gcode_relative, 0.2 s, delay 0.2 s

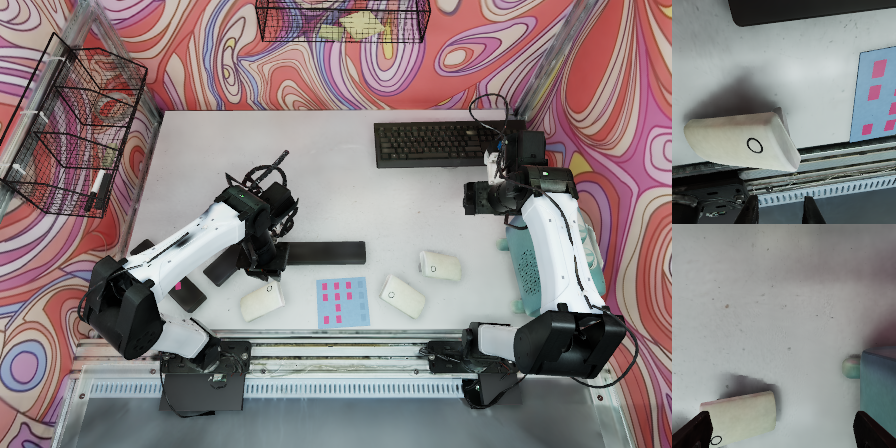R 293 -321 208, 40 0 -92, 0 -100 0, 80. L 156 149 123, -19 -9 -98, -8 -99 11, 23. Camera -142 -2 945, 46 1 -89, 0 -100 -1

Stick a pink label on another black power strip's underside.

T1 G91 G1 X0.0 Y0.0 Z0.0 A0.0 B0.0 C0.0 S80.1
T2 G91 G1 X-2.4 Y-15.1 Z-7.7 A0.6 B-1.4 C0.8 S24.0
